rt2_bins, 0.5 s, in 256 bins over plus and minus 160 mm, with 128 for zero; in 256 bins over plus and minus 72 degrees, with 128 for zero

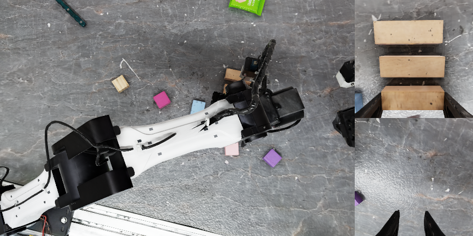R 327 -306 93, 14 9 -99, 52 -85 0, 34. L 318 -95 19, 31 0 -95, 0 -100 0, 74. Camera 141 0 755, 17 4 -98, 23 -97 0

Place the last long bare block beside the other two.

0 128 128 128 128 128 128 163 128 128 128 128 128 128 79
